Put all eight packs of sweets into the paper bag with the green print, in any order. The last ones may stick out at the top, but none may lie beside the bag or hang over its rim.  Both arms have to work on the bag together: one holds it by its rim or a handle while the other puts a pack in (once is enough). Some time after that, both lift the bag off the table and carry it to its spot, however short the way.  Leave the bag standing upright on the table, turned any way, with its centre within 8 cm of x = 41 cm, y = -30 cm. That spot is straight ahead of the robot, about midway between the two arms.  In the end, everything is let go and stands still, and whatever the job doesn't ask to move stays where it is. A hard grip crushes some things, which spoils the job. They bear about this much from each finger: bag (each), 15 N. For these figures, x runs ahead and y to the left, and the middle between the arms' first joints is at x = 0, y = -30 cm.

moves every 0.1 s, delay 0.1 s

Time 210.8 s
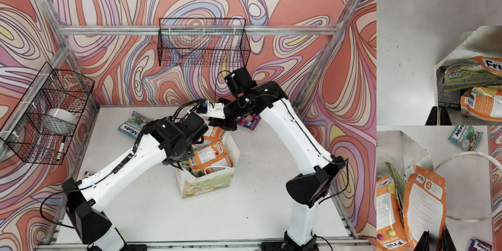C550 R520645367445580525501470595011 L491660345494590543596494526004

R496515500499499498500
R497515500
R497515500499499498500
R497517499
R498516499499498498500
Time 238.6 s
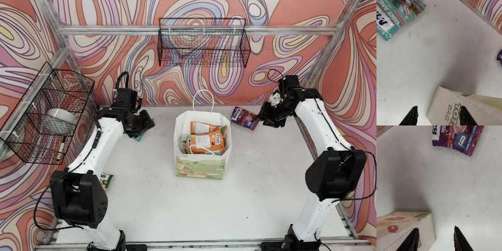C550 R577670391470588537587541473035 L461669382525582552582454533043

R507515543510503520500 L464506510507483496500
R508515542510502519500 L464506510507483496500
R508514542511502519500 L464507510507483496500
R509514543511502519500 L463508509507483496500
R510516541511502520500 L463509510507482496500
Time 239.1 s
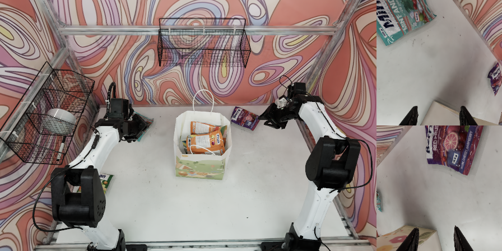C550 R585682403457580541574558465035 L454678387528575559568440543043

R511516539511502520500 L463511510506482496500
R512516537511502519500 L462512510506482496500
R513515536512502519500 L461515510506482496500
R512514536512502519500 L461518510505482496500
R513514535513502519500 L461520509504482495500
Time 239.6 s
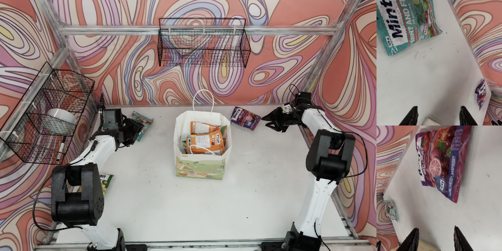C550 R594695413445569547557572460035 L447685391529567569550428548043

R514515534513502519500 L460518509505482495500
R515513534513502518500 L460517509505482495500
R508501527513500513500 L458518509506481494500
R501488522513498508500 L458517508506482495500
R496475519514497504500 L459515507505482495500
